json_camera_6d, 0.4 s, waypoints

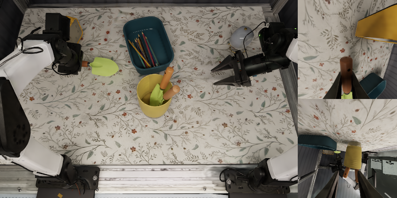R 220 -73 657, -80 23 55, 11 96 -25, 43. L -264 -134 752, -3 0 100, 13 -99 0, 22. Camera 726, -1 -37 -93
{"right": {"position": [0.220, -0.073, 0.657], "rotation": [0.584, 0.144, 0.799, 0.106, 0.962, -0.251], "gripper": 0.043}, "left": {"position": [-0.264, -0.134, 0.752], "rotation": [-0.991, -0.129, -0.029, 0.129, -0.992, 0.004], "gripper": 0.022}}

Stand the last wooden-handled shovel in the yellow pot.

{"right": {"position": [0.220, -0.073, 0.657], "rotation": [0.584, 0.143, 0.799, 0.106, 0.962, -0.250], "gripper": 0.044}, "left": {"position": [-0.227, -0.148, 0.696], "rotation": [-0.881, -0.472, 0.043, 0.449, -0.860, -0.241], "gripper": 0.012}}
